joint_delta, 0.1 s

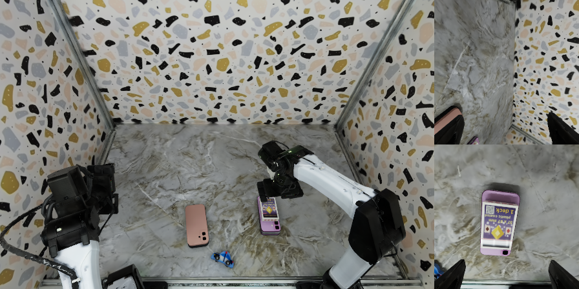R joints 31 98 79 -71 4 23, 272 -159 129, 6 -5 -100, 12 -99 6, 91. L joints 24 45 60 -53 18 -76, 234 352 293, 82 0 -57, 57 1 82, 88. Camera -138 62 889, 65 -1 -76, 0 -100 1

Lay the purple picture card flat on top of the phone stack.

R516441475494571396501 L500500500500500500501
